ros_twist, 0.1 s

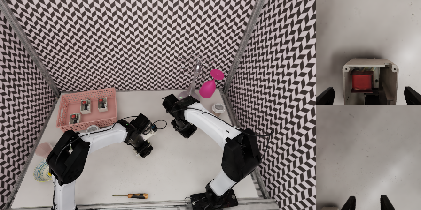R 274 -224 155, 15 -22 -96, -84 -54 -1, 33. L 287 -18 39, 15 -24 -96, -84 -55 0, 88. Camera -147 -36 874, 64 -9 -76, -14 -99 0

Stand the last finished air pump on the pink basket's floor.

right_twist: {linear: {x: 0.000, y: 0.000, z: 0.000}, angular: {x: 0.00, y: 0.00, z: 0.00}}
right_gripper: {position: 0.033}
left_twist: {linear: {x: 0.000, y: 0.000, z: 0.000}, angular: {x: 0.00, y: 0.00, z: 0.00}}
left_gripper: {position: 0.088}
